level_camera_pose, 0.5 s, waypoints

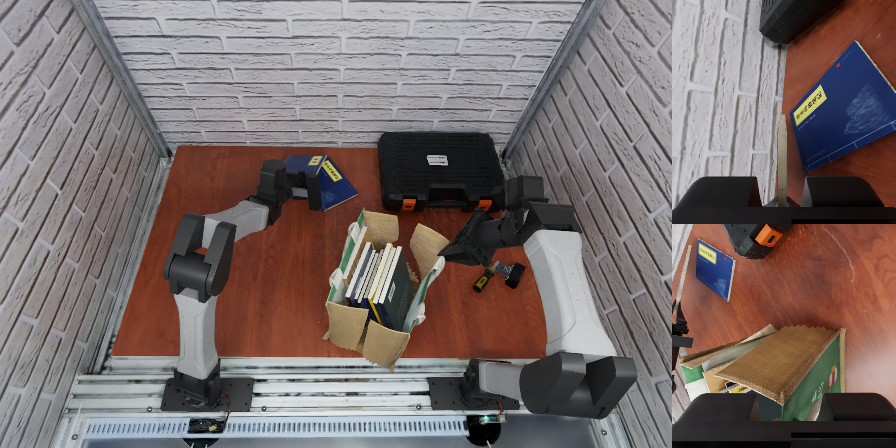R 243 696 364, -46 83 33, 68 56 -47, 11. L -117 818 693, 42 42 80, 8 86 -50, 6. Camera 928, 1 84 54, 100 -1 0
R561674341454583533568556453011 L471704423542542580508586450006

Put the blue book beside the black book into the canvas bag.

R561674341455583533567556452000 L486672396541546579553559438000
